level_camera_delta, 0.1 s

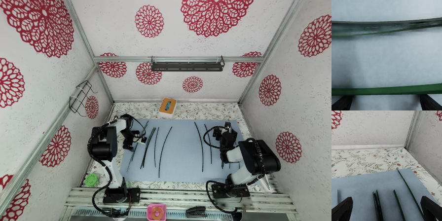R 384 801 520, 31 26 92, 95 -10 -29, 93. L -238 884 458, 18 98 -6, -23 -2 -97, 93. Camera 901, -2 75 66, 100 2 0

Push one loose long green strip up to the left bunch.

R500500500 L522496498501497500500
